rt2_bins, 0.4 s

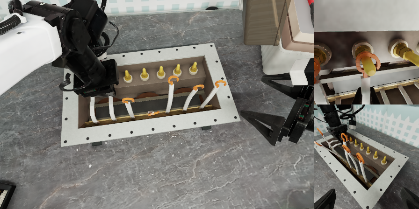R 268 -196 208, 62 70 -35, 74 -67 -1, 93. L 367 120 90, 0 -20 -98, 8 -98 20, 10. Camera 102 23 565, 42 -5 -91, -9 -100 1

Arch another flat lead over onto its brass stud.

0 128 128 128 128 128 128 0 129 128 131 127 123 129 195
